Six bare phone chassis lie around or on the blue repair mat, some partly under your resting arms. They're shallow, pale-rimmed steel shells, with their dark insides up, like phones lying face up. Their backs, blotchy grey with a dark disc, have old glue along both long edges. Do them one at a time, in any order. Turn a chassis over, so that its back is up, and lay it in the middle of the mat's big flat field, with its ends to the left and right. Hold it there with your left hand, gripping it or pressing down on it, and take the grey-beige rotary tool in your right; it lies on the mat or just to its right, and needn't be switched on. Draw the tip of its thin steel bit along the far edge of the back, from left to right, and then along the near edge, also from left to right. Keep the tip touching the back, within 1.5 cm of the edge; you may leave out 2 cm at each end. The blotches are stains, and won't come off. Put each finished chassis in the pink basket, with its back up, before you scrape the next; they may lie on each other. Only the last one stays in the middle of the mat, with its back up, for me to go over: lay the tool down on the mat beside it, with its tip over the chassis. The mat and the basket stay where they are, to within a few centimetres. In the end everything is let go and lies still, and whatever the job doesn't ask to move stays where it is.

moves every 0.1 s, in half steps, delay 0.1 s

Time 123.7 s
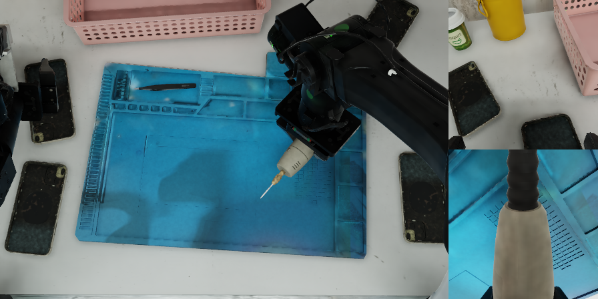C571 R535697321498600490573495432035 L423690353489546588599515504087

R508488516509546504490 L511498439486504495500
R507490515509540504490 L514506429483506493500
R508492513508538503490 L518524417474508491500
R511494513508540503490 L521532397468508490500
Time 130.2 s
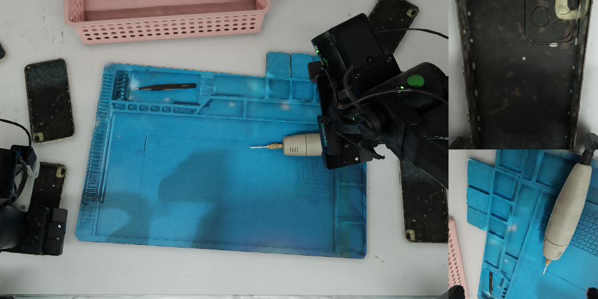C571 R539681328487593535518537409086 L429712293502598519600500491087

R498494503 L498506496
L498506496
L498506496
L498506496
L498506496497502500460
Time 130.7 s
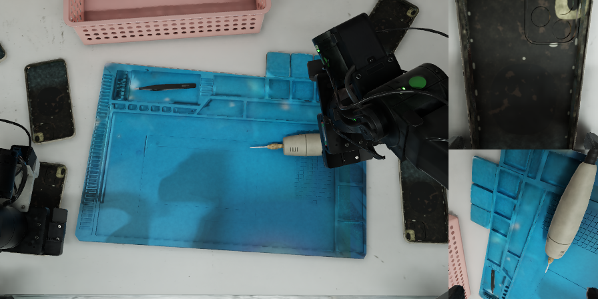C571 R539681328487592536518538409086 L429712293502598519600500491087

L498506496497502500460
L496506492496502502460
L497506490494502501460
L497506490494500501460
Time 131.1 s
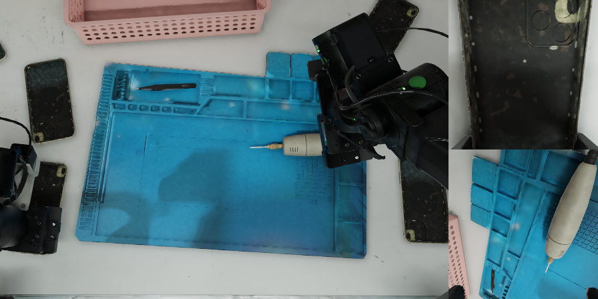C571 R539681328487592536518538409086 L429712294502598520600500491070

R495488504509496501500 L497476490
R494476505520492502500 L497446490
R494478505519492501500 L497446493
R495480504522490501500 L504428498500502497490
R497488505523488499500 L510420497499504494490
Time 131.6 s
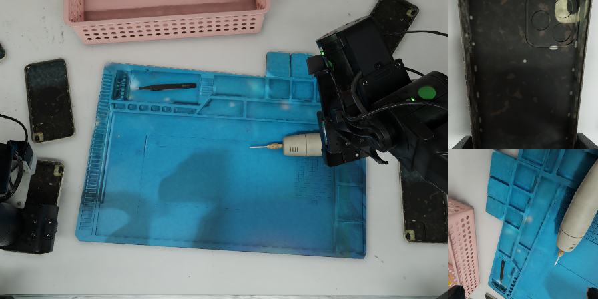C571 R537675329483588545520548415086 L429706294502598520600500491070

R497488505526486499500 L515406496499504492490
R497490505520490500500 L512426496499504492490
R493482510524488500500 L528434495500506483490
R490480510529486501500 L542436493501510474490
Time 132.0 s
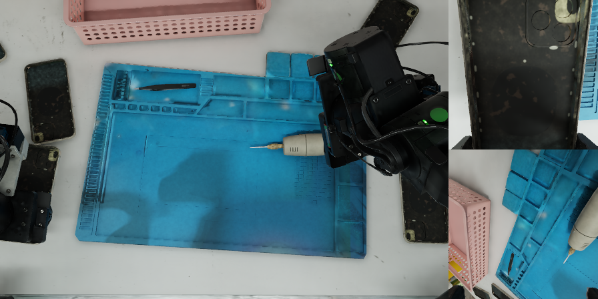C571 R536672330479581554524558422086 L431695295506598521599496489070

R493482507530486499500 L547432499504510471490
R489470512536482501500 L562424510509512463490
R486462517543480501500 L574426513511514457490
R483456517548478502500 L583424515513518450490
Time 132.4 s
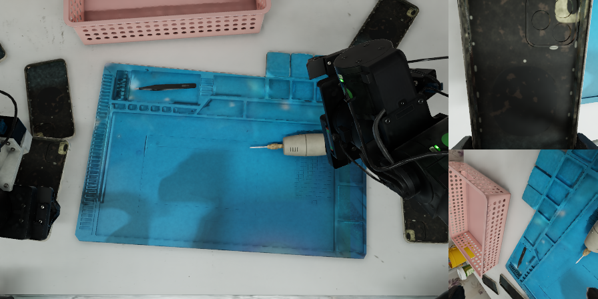C571 R535667330473571565529570435086 L438687296521595523597482485070

R480452518552478503500 L589420517516518447490
R478446521554476504500 L594414520517518446490
R477444523555476505500 L597410522518518444490
R477440523555474505500 L596406527521516443490
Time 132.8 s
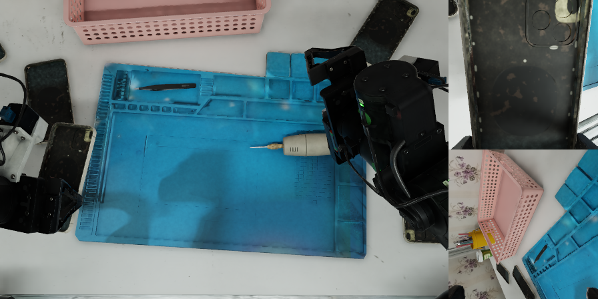C571 R533661332465554576534584457086 L450679298544586525589461476070

R476436520557474506500 L595404528520516441490
R473432517557472506500 L596402531521516439490
R476430517559472507500 L596398531523516440490
R476428517559472507500 L596394531523516440490
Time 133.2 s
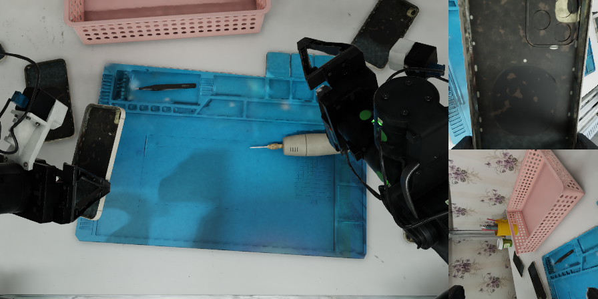C571 R530653334454534582536592483086 L462670301566571527575443467070

R476428513560472509500 L594394530524518439490
R474424509560472509500 L591394531521518439490
R475426507561470507500 L591398528521518439490
R474430506561470507500 L590400525521518439490
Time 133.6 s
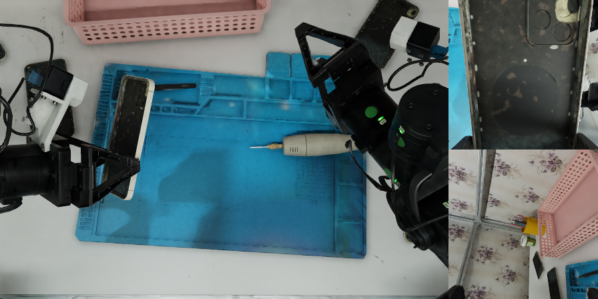C571 R528644336444510582532594510086 L475659305583549527556429457070

R475432504560470506500 L589398524521518439490
R476432500561470507500 L587390525524518439490
R476428495563470505500 L585384526527518438490
R468436482557468506500 L578386521527516441490
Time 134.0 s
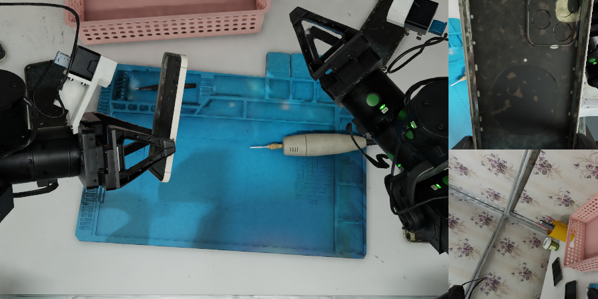C571 R524636339435489575526589536086 L488651309594525522533420451070

R462446471548468505500 L564390516527514448490
R461452465541470505500 L552396510525512454490
R470462469534478504500 L534410504524508463490
R473472473525482503500 L524424500521506471490
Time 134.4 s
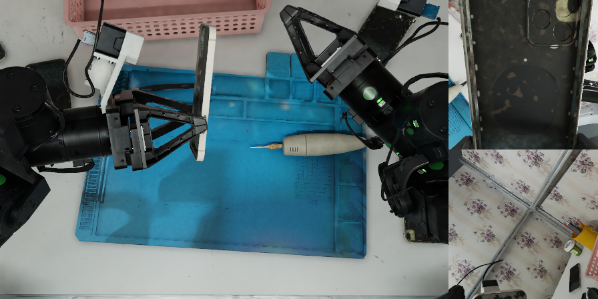C571 R520630338427475564519582554086 L498642312598506518515418445070

R471480472519484501500 L517438497517506476490
R471486475513484499500 L514448498514504480490
R475492480510486500500 L513458499512504484490
R477494484507488500500 L511460498512504487490
